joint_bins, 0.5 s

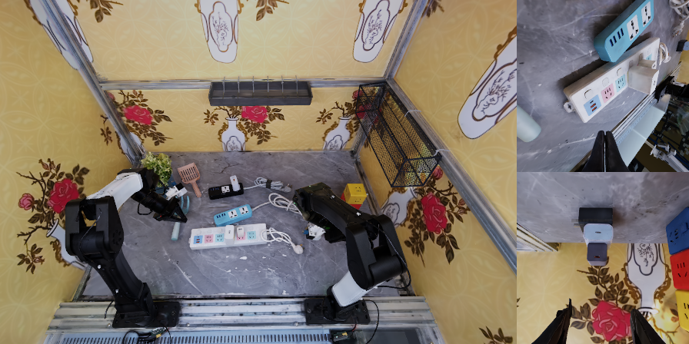R joints 19 91 60 -82 46 -59, 217 -360 148, -3 -77 -64, 100 -4 0, 55. L joints 5 107 76 -75 39 23, 289 221 119, -16 -65 -75, -16 -73 66, 0. Camera -134 -62 882, 65 0 -76, -1 -100 -1

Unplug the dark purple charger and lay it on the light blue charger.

127 128 128 128 128 128 153 128 128 128 128 128 128 0
